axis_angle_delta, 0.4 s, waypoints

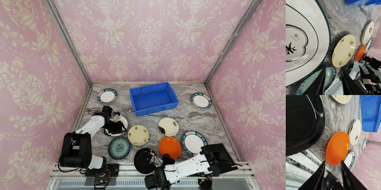R 54 -87 66, 64 -17 -75, 67 -36 65, 39. L 228 190 65, 2 -58 -81, 0 -81 58, 36. Camera -115 51 893, 63 0 -78, 0 -100 0

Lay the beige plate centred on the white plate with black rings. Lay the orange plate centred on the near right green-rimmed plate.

right position: -0.9 -0.6 0.4; rotation: -0.99 -0.02 0.16 7.5; gripper: 3.8
left position: -0.7 -0.6 0.5; rotation: -0.59 0.69 -0.42 2.8
